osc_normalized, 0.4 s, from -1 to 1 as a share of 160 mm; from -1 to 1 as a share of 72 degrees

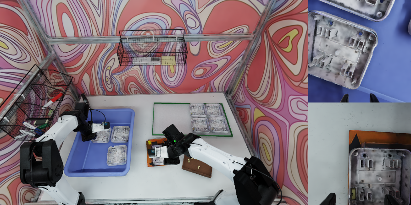R 222 -80 92, 12 39 -91, 98 7 16, 52. L 352 310 90, 17 -5 -98, -94 -31 -15, 23. Camera -100 -44 873, 66 1 -75, -1 -100 -3

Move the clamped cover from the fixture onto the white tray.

[0.000, 0.000, 0.000, 0.000, 0.000, 0.000, -0.15, 0.008, 0.003, -0.055, 0.013, 0.006, -0.105, 0.49]
